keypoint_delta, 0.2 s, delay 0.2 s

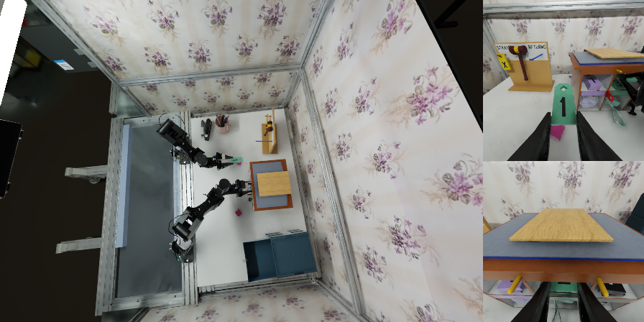R 53 1141 157, 98 19 10, 10 0 -99, 34. L -68 1140 323, 99 10 9, 9 1 -100, 33. Camera 1279, 0 96 27, 100 0 0

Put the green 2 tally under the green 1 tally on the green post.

R505508506499506490497505513 L500500500499500511501500488
